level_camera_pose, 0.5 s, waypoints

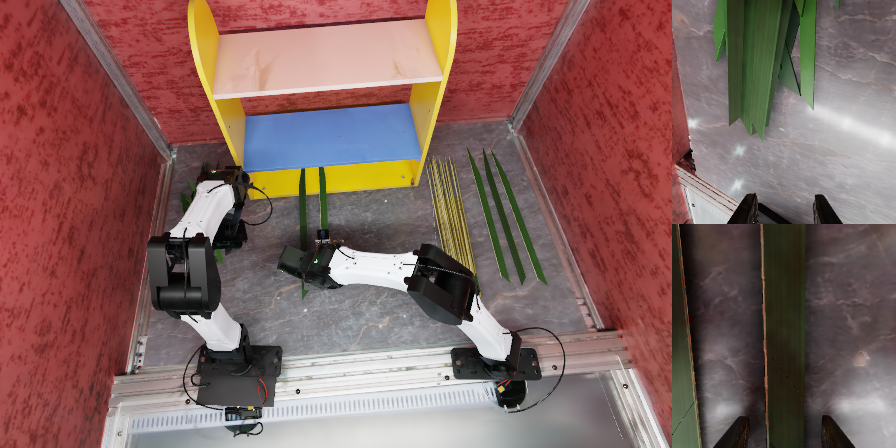R -49 953 365, 0 94 33, 100 -1 4, 37. L -315 865 402, -37 91 -19, 87 41 26, 30. Camera 968, -2 88 48, 100 2 0
R488738341500594533600499504037 L421716351463591481587541526030

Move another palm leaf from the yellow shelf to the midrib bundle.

R488739341500594533600499505000 L430716349466592479585539534030
